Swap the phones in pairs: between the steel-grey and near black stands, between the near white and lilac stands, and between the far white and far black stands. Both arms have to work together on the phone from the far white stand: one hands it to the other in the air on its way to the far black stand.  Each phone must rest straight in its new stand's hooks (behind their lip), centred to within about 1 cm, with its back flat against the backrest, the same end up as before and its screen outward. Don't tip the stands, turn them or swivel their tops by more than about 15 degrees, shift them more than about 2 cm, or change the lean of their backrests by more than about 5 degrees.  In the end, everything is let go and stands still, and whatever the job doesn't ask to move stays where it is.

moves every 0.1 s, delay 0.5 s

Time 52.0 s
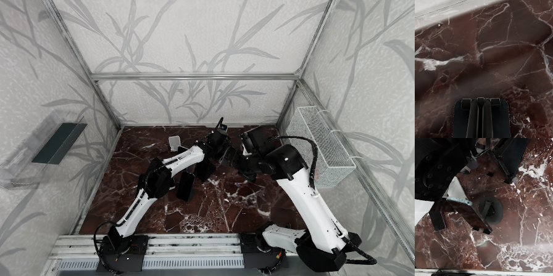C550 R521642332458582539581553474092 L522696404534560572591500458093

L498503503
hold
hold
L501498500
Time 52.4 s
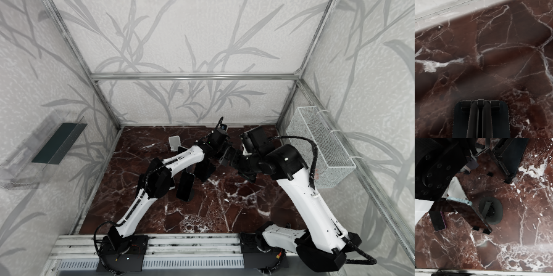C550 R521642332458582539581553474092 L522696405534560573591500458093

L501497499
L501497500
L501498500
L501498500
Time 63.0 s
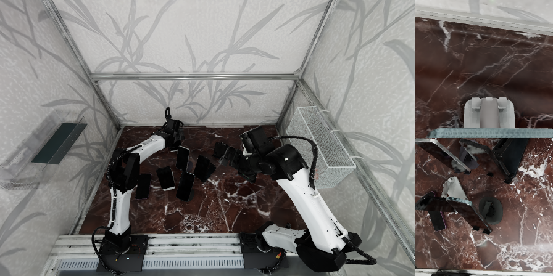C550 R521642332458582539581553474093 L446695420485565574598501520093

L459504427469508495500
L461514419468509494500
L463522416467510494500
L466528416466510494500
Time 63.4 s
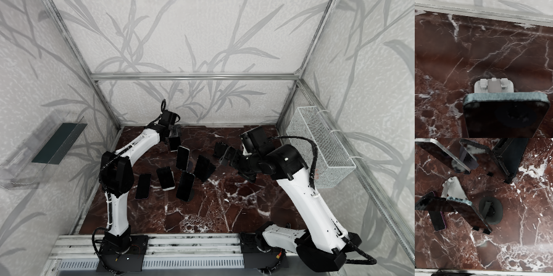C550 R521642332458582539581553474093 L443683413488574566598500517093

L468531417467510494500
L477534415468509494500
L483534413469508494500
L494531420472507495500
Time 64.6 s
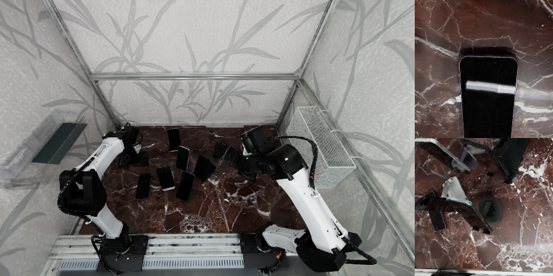C550 R521642332458582539581553474093 L411695359498600504600502509093

L506504481493501497500
L505503484493501497500
L504502487495501498500
L503501492497501498500
L502501496
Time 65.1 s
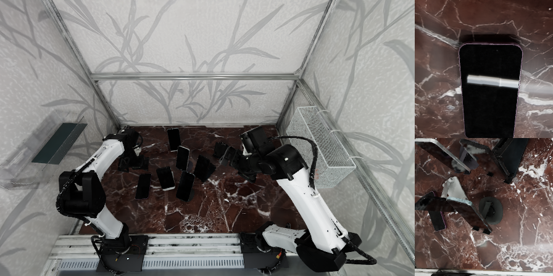C550 R521642332458582539581553474093 L411696357497600502600502508093

hold
hold
hold
hold
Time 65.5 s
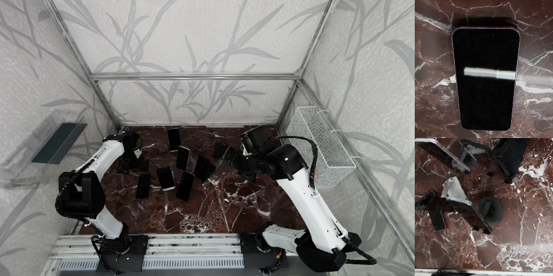C550 R521642332458582539581553474093 L412697353500600498600500508093

L498503500504500500500
L496505498508501500500
L493508493513500500500
L492508493517499500500
L492513492520498500500
L494518491522496501500
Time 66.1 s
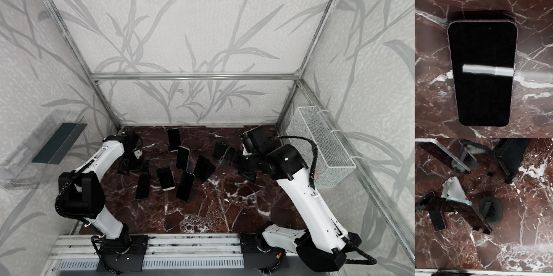C550 R521642332458582539581553474093 L412697352501600496600499507093

L501525493522497502500
L506529497521497502500
L507529506517497502500
L505528511513497501500
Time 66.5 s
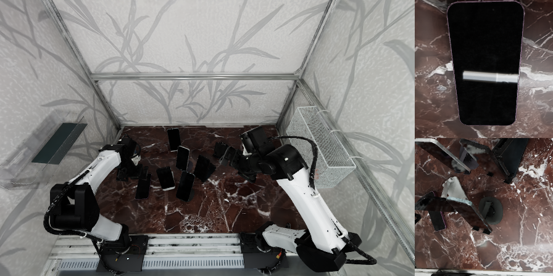C550 R521642332458582539581553474093 L411700345501600505600498506093

L502523518510497501500
L500519519509498501500
L499517519507498501500
L498517517505498501500
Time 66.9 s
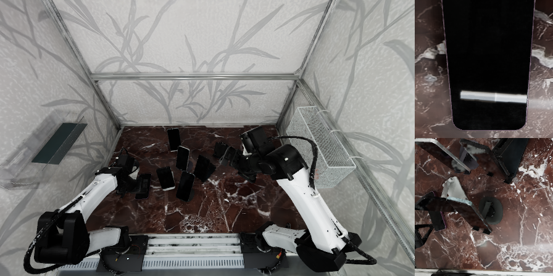C550 R521642332458582539581553474093 L412710335501598519600498506093

L498514515504498502500
L497511513503498502500
L497508511503498502500
L496507508502498502500
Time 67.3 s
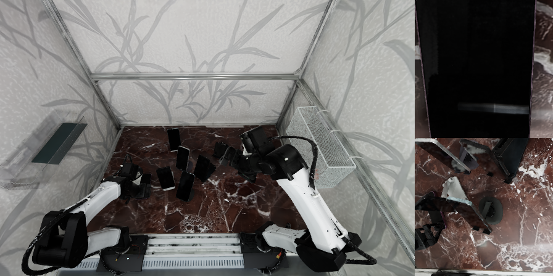C550 R521642332458582539581553474093 L414718335502597524600497506093

L496506506501498502500
L496505505501498502500
L496504506502498502500
L496503506502498502500
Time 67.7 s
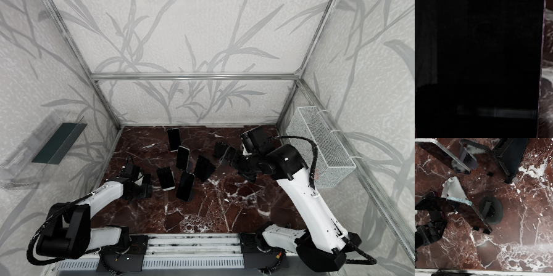C550 R521642332458582539581553474093 L414722337502597525600497506093

L496503506502498502500
L496503506502498502500
L497502505501498502500
L498501503
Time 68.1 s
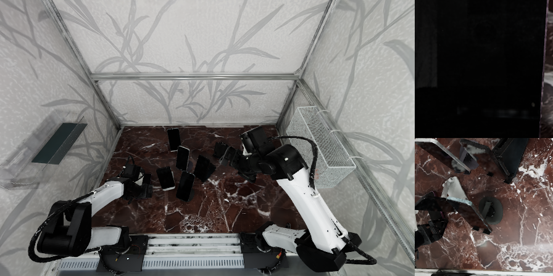C550 R521642332458582539581553474093 L414723337502597524600497506093

L498500502
hold
hold
hold
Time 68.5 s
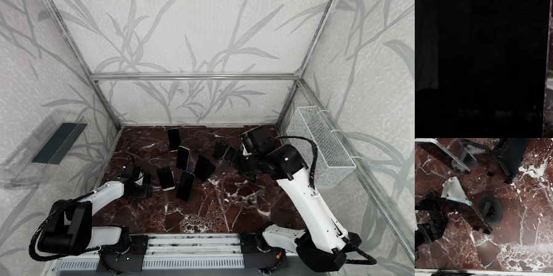C550 R521642332458582539581553474093 L414724338501597525600498506093

L501500500500500499462
L501500500500500499462
L501500500500500499480
L502500500500500499486
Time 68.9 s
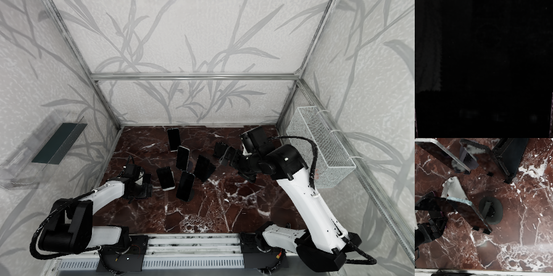C550 R521642332458582539581553474093 L413724338499597526600499507093

L502500500500500499486
L502500500500500499486
L501488500
L501477500
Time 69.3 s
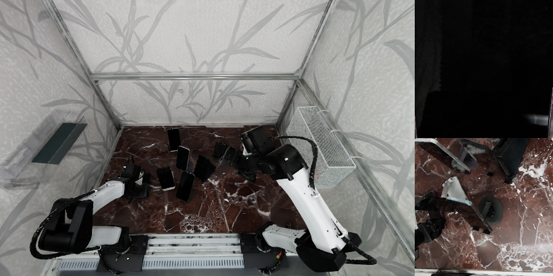C550 R521642332458582539581553474093 L413724339498596526600500508071

R500499502 L499463498500500501490
R500497503500500499500 L497452499502500502490
R500494507 L495435501508500504490
R499490509501500498500 L494424498511500506490
R499488510 L498415499518501509490
R500488511501501497500 L503411501523501512490
R500489511501501497500 L516422503525502512490
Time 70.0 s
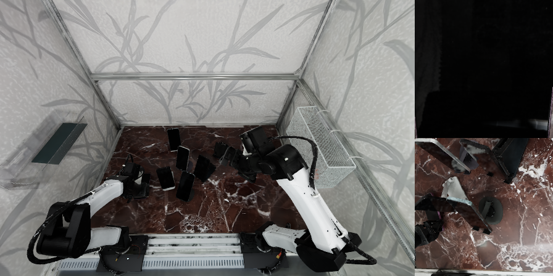C550 R521642333458582539581553474093 L413719338499597524600499508071

R501491512502502497500 L524431506527501512490
R501492511502502498500 L534448509527501511490
R501492511503502498500 L538457512527500510490
R500493511504501499500 L547463513528500509490
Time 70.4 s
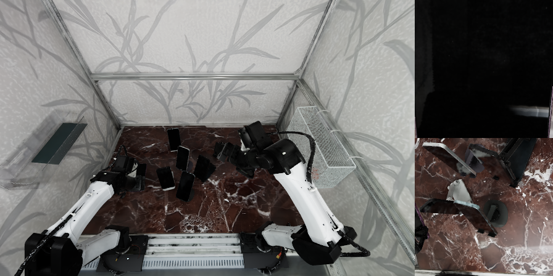C550 R519639336458582540581554475093 L414696339496592539600502505071

R500494512504502499500 L556464517530501508490
R499495512504502499500 L567466517532504507490
R498495513505502499500 L572466517533506506490
R497496513507502500500 L575467517532507506490
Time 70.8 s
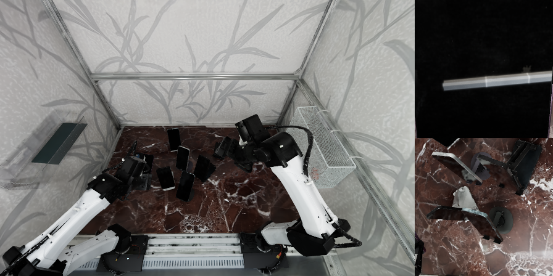C550 R517636340459581542581554476093 L427680338494581558599512493071

R497496511507502500500 L577466517530507506490
R496501508507502500500 L578464518528507506490
R495503503507502500500 L578463518527508507490
R496506499506502501500 L568463518524507506490
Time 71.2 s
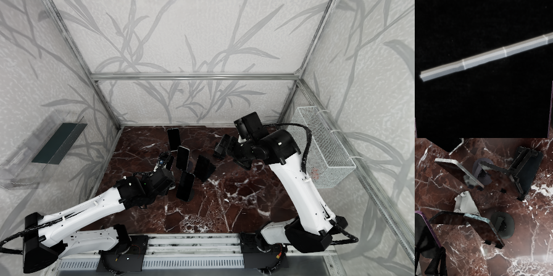C550 R517635342460581543581553476093 L449679338494570572594527481071

R497504497506502501500 L558464518521506505490
R499504496505502501500 L542467515516503503490
R498504495503501501500 L532470513513501501490
R500502497 L518473509511499500490
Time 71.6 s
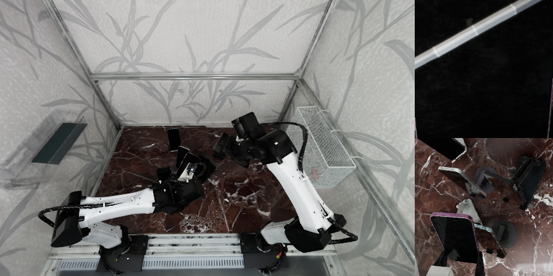C550 R516635344461579546581553477093 L472679339499557582588540473071

R500499500502501501500 L508476507509498499490
R501497502503502501500 L501477505509497498490
R501496502503502501500 L500476505508497497490
R502497501503502501500 L500477505508496496490
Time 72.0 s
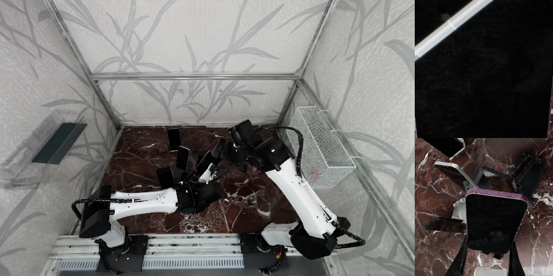C550 R514640342461579548583553480093 L494676343505546589580552469071

R502497501502502501500 L500477505508496496490
R502497501 L500478504507497496490
R501497501 L500483503506497497490
L498489502504498498490
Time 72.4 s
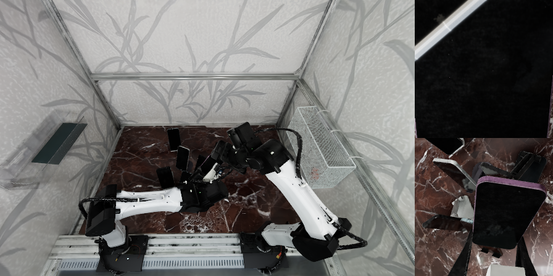C550 R514641341461579548583553480093 L497676344506544589578554468071

L498494501
L499497500
L499498499
hold
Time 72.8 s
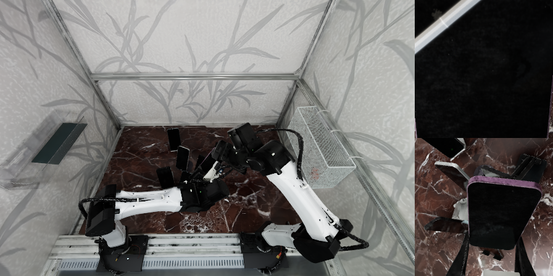C550 R514640341461578549582554480093 L497672345505540591579554472071

hold
hold
hold
hold
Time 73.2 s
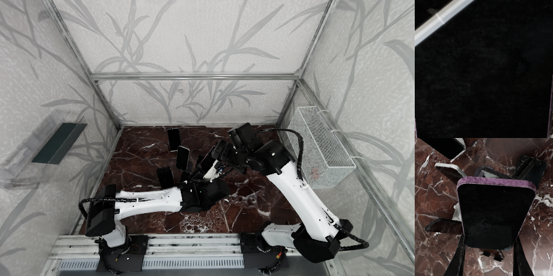C550 R514640341461578550582554480093 L497671345504537593580554475071

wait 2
L499502500
L500503500
L500502500
L500502500
L500502500
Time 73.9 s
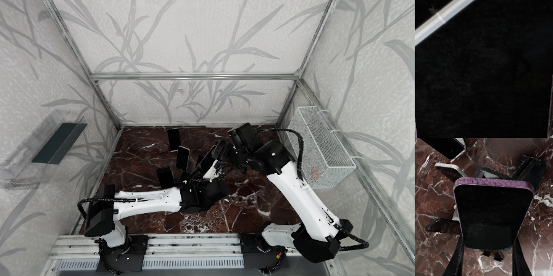C550 R514640341461578550582554480093 L497670345504537593581554475071

L500502500
R496505513497496502500 L500502500
R493509525493493504500
R492519541491495504500
R490528549490496503500
R488530537493497502500
R488525527497498502500
R488518514
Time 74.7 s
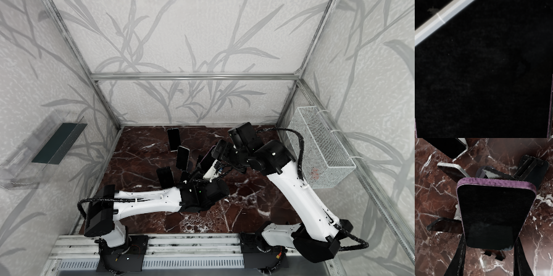C550 R514640341461577549582554480093 L497670345504537593580554475071

R489519508499498501500
R490519504
R490518502497498500500
R491517500497498500500
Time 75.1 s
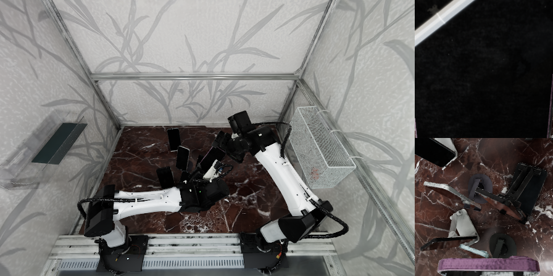C550 R514648357461582542580553473093 L497670345504537593580554475071

R493517499496498500500
R495516498496499499500
R496513498496499499500
R496512499496499500500
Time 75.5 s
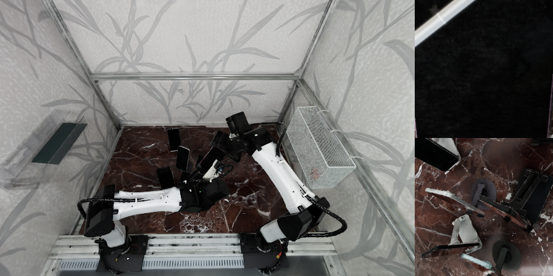C550 R513650359460581543580554474093 L497670345504537593580554475071

R497512499496499500500
R497512499496499500500
R497512499496499500500
R497511500497499500500
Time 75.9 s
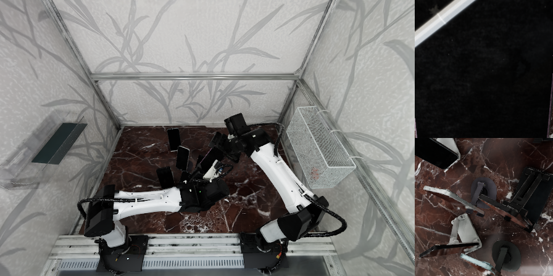C550 R511652359459581543580554475093 L497670345505537593580554474071

R498507500
R498503500
hold
hold
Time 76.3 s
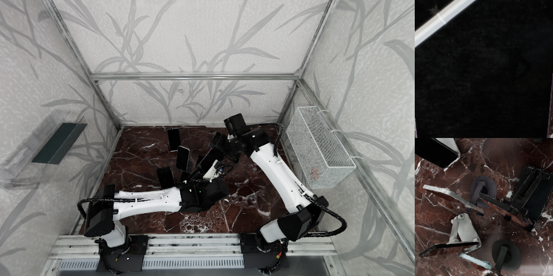C550 R511653359459581542580554475093 L497670345505537593580554474071

hold
hold
R501500499500501499463
R501500499500501500463
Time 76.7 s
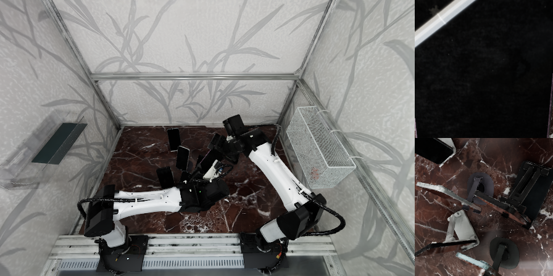C550 R510655359459582540581553474093 L497670345505537593580554474071

R501500499500500499480
R500499499500500500485
R500499499500500500485
R500499499500500500485
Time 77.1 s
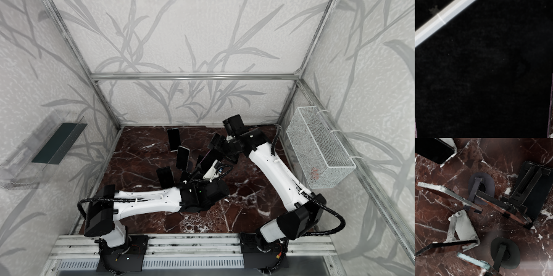C550 R510655359459582540580553474084 L497670345505537593580554474071

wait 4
L500500500500500501524
L500500500500500501524
L500500500500500501517
R501498501
R501498502
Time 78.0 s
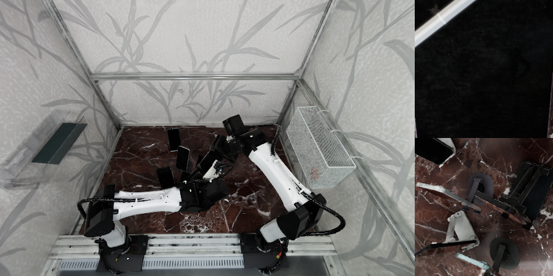C550 R510656359459582540581553474071 L497670345504537593581554475071

R501498502
R499493504503500502490 L493504493500499500500
R496487505504500504490 L485509486501498500500
R505495513507500498490 L476521474497499499500
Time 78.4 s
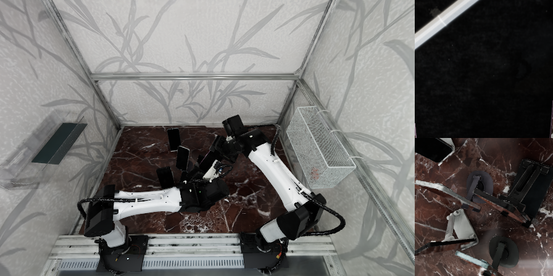C550 R510656359459582539581553474071 L497670345504537593580554475093

R515502521510500491490 L468531465493499498500
R531517529512501481490 L461534461483498494500
R545532534512502473490 L457536460475497491500
R548545534510504469490 L461531467468496487500
R544548533508505468490 L466529473464497486500
R527544536508506471490 L472525479462497486500
R515539540509507474490 L473524484462498487500
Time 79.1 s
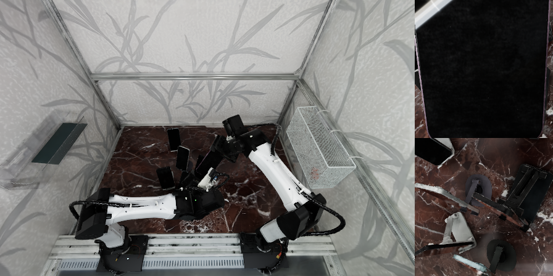C550 R511656359460582540582552475071 L492675339505540592580553472093

R500533539509507478490 L477521486465498489500
R489530533508505481490 L481519486469500490500
R486524524505503485490 L486516490476499493500
R487517518503502489490 L489513494483499494500
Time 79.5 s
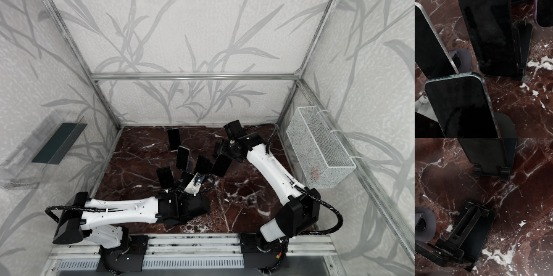C550 R523668366484587546592530475071 L482680329511558580586535463093

R494503514504503493490 L494512494488500497500
R499494511505503496490 L497511493492501499500
R503492508505503497490 L499510493494501500500
R504493507504503497490 L499509494495501501500
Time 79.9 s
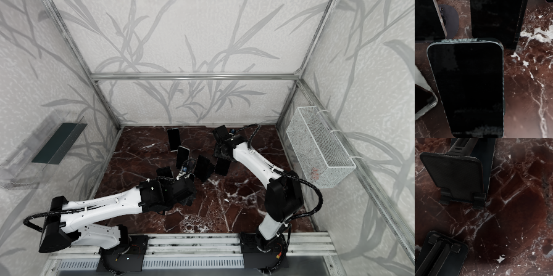C550 R522685376508587548596506473071 L473681328519579559592507462093

R504494506504503498490 L498509495496501501500
R503494506504502498490 L498509495496500501500
R503495505503502498490 L498508496497500501500
R502496504 L498505498
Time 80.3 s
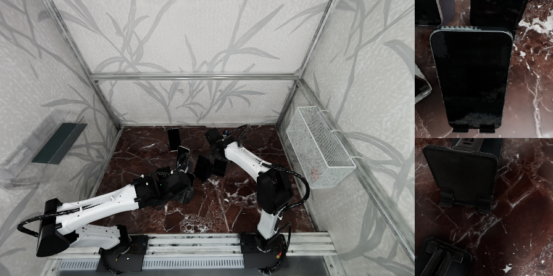C550 R519689378512587548596501473071 L471682328522583552593499463093

R501498502 L499503499
hold
R500503499
R500503499
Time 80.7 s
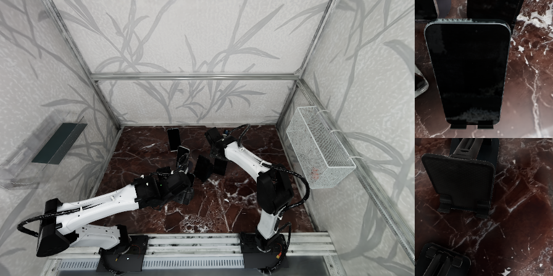C550 R519688379514586550596500472071 L471683327522584550592498462093

R500503499
R500502499
hold
hold
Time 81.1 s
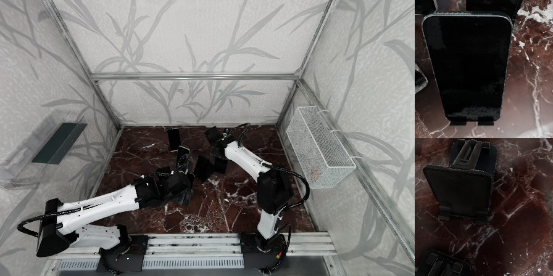C550 R520687380516584551596500471071 L471684327522585549592498462093

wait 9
R508493506499500497490 L503502504498502501500
R516486513498501494490 L506504508496503501500
R518476528500505494490 L508507515494504502500
R519467540503508495490 L511506520493505501500
R512470546505510496490 L514502524494505500500
R504478544505509497490 L516501525495505499500
R497493541505507498490 L518502526496505498500
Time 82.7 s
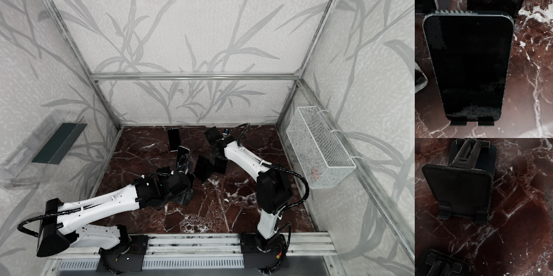C550 R520687380516585551596499471071 L471685327521585548593498463093

R496503539506506500490 L518504527497505498500
R499513527504505500490 L517504525499504497500
R501516519503503501490 L516502522501503497500
R504513512502502501490 L516500518502503496500
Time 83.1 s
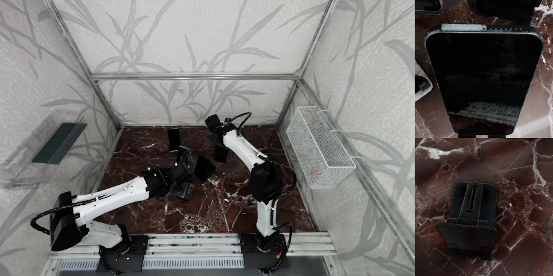C550 R522680392520583553594499465071 L470689333516589542593500463093

R506511508501502501490 L516499518503503496500
R506512505 L514499516503503496500
R505513504499501501490 L513498515502502497500
R505511504 L511497512502502497500
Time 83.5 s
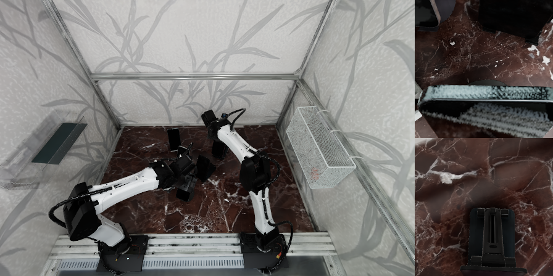C550 R518682404523581554592500461071 L472693340514592536593500463093

R505508505 L510495509501502497500
R506506505499501501490 L509494507501502497500
R506506504 L509493506501502497500
R504505503 L509493506502502497500
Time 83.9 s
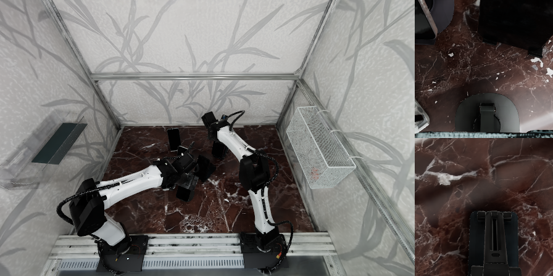C550 R518687406523581554592500460071 L474697344514592536593501462093

R503504502 L508493506502502497500
R503504502 L508493505502502497500
R503503502 L508494505501501497500
R502503502 L506496504
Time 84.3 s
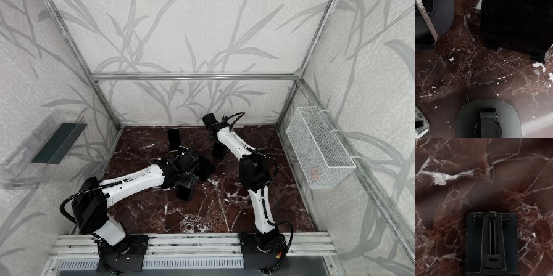C550 R519689407524581554591500460071 L474698346514592536593501463093

R502503501 L503498502
hold
R500498500
R500497500
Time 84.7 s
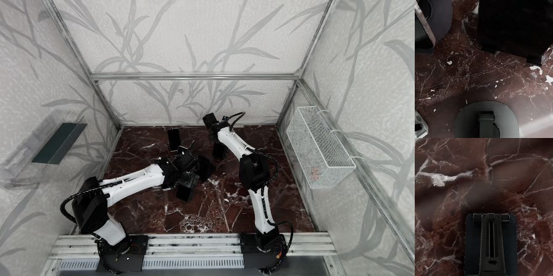C550 R520690407524581554591500459071 L475697346514592537592501462093

R499497500
R500497500
R500498500
hold
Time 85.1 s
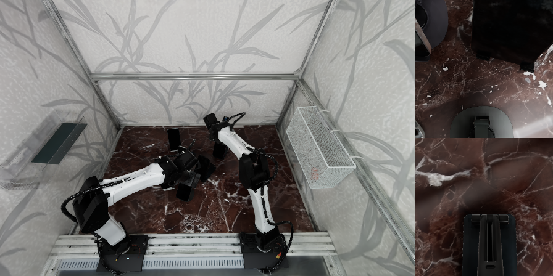C550 R521691408524582552591500459071 L476696347517591537592499461093

hold
hold
hold
hold
